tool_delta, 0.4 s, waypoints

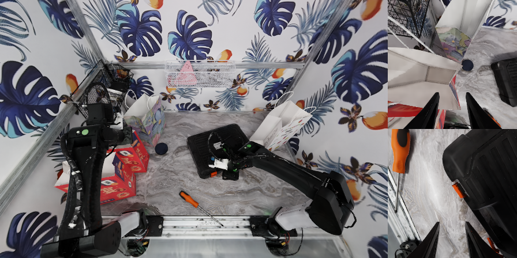R 157 696 267, -22 97 0, 27 7 96, 44. L -295 493 352, -10 82 57, 99 1 17, 49. Camera 798, 0 78 63, 100 0 0

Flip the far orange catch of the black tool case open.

R515490502484500548509 L500500500500500500501
